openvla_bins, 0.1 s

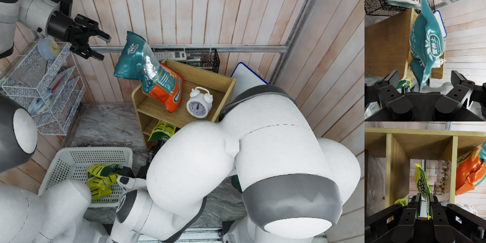R -85 92 743, 25 -75 62, -3 -64 -76, 12. L -254 -238 641, 84 35 43, 54 -39 -75, 85. Camera 890, 0 -63 -78

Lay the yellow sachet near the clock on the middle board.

125 121 137 127 130 131 0 128 128 128 128 128 128 255
